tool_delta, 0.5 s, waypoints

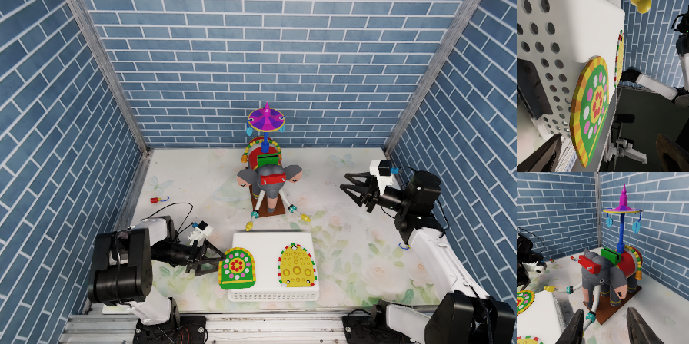R 266 581 449, -87 6 50, 50 1 87, 39. L -109 764 281, 96 28 -10, 28 -96 -2, 90. Camera 882, 1 77 64, 100 -1 0

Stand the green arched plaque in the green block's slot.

R500500500501499500501 L502503513500500501501
